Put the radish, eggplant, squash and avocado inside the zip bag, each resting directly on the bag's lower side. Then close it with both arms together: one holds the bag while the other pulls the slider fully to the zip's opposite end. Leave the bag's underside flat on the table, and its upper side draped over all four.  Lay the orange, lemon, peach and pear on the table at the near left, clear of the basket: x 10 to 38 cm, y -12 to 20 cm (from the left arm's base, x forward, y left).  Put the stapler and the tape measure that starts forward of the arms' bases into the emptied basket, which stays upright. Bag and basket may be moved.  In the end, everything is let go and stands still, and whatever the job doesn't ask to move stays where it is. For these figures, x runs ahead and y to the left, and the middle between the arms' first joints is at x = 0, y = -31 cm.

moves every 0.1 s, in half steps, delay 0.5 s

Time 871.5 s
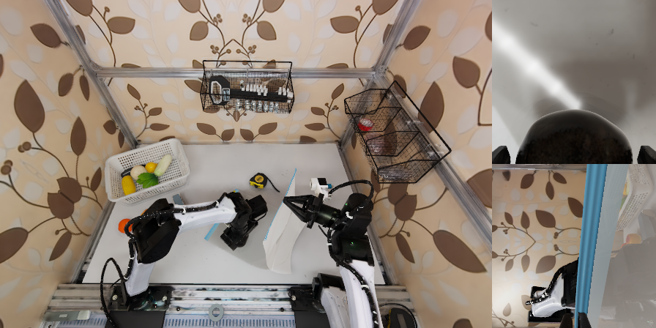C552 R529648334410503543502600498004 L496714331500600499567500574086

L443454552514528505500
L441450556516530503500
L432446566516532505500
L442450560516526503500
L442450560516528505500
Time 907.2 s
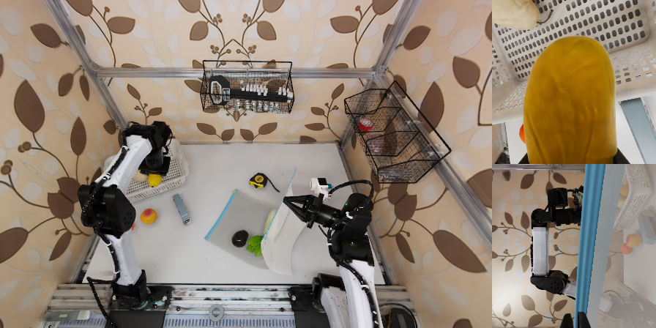C552 R529648334410503543502600498003 L413682379472595510596528506045

L574488465499506486500
L584492463499508486500
L570490466499508488500
L572494465499508486500
L572496467499506486500
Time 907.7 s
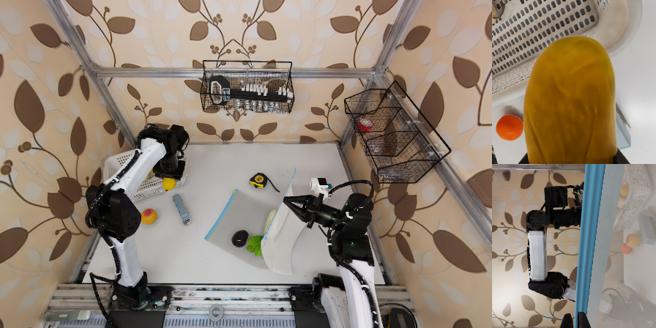C552 R529648334410503543502600498003 L429683374477597510597524497045

L582502467499508486500
L568498472501506488500
L572506471501506486500
L572512473499506486500
L584516473499508486500
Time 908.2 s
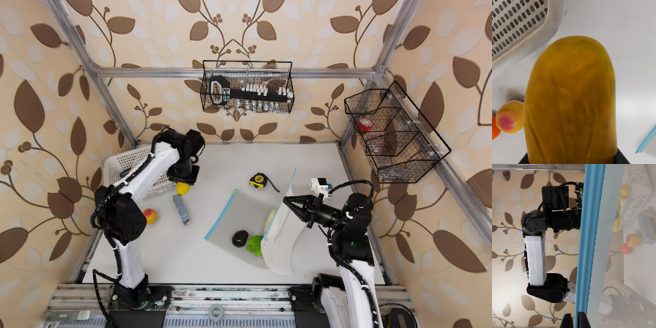C552 R529648334410503543502600498003 L442684370481598510597520490045

L569510478499508488500
L573518475497508488500
L575524477495508488500
L585530475495508488500
L571526478495506490500
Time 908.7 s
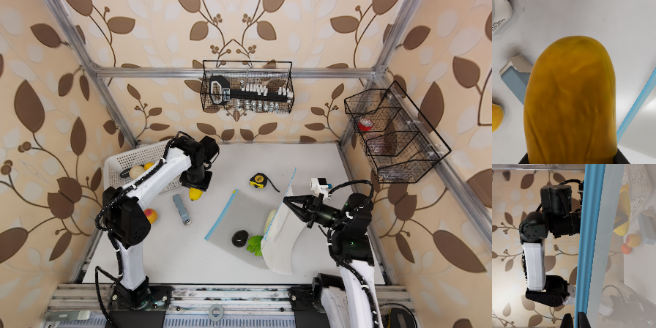C552 R529648334410503543502600498003 L455686366486598512597516483045

L575522477497508488500
L577518479499508486500
L589520478499510486500
L575516481497508488500
L579514481497508486500
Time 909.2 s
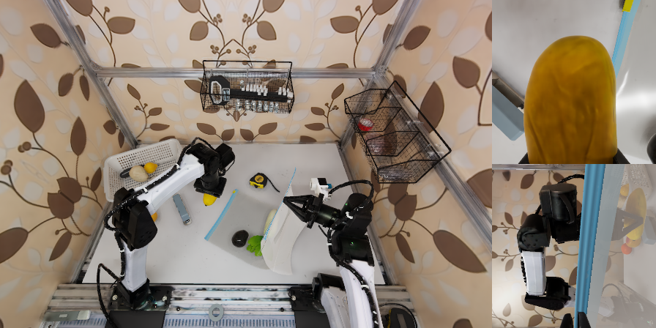C552 R529648334410503543502600498003 L471691361491599513596512474045

L581510483499508486500
L593512480499510484500
L579508481499508486500
L579514479497508486500
L579516479497508486500
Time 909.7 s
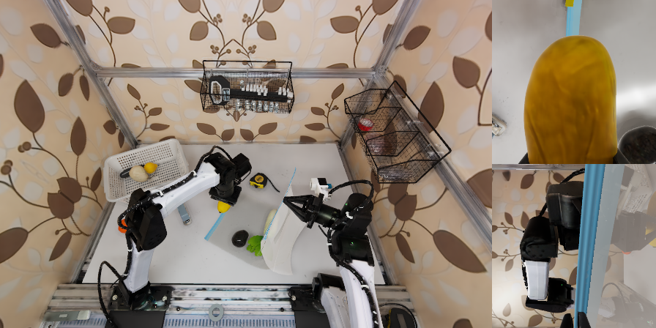C552 R529648334410503543502600498003 L483695358495599513594509467045

L591520480497510486500
L573514481497508488500
L557532482497506488500
L537544488497502490500
L534556492497502490500
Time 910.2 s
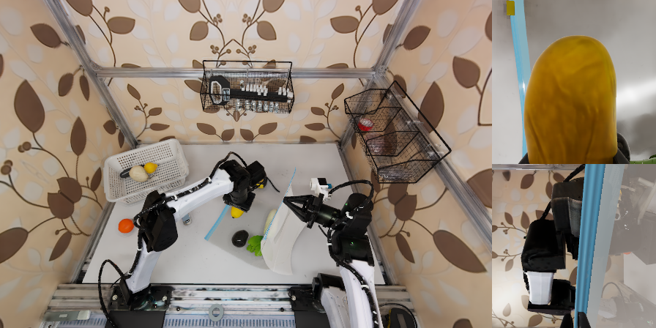C552 R529648334410503543502600498003 L497700354500599513592505461045

L526558494498500492500
L522552497498500492500
L520542495498500492500
L518534493498500492500
L516528493498500494500
